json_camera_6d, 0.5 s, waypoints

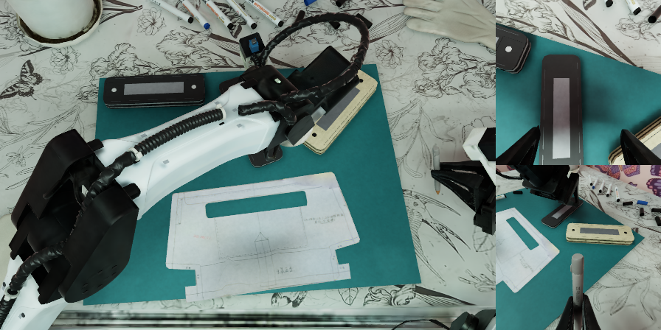R 276 11 653, -71 -30 63, 59 -75 31, 8. L 28 -91 744, -12 -21 97, 94 -34 4, 77. Camera 712, 0 -39 -92
{"right": {"position": [0.276, 0.011, 0.653], "rotation": [-0.378, -0.592, -0.711, 0.589, -0.747, 0.309], "gripper": 0.008}, "left": {"position": [0.028, -0.091, 0.744], "rotation": [-0.325, -0.914, -0.244, 0.938, -0.345, 0.044], "gripper": 0.077}}

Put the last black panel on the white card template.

{"right": {"position": [0.276, 0.012, 0.653], "rotation": [-0.380, -0.593, -0.710, 0.586, -0.748, 0.312], "gripper": 0.000}, "left": {"position": [0.014, -0.083, 0.761], "rotation": [-0.320, -0.914, -0.249, 0.930, -0.353, 0.101], "gripper": 0.078}}
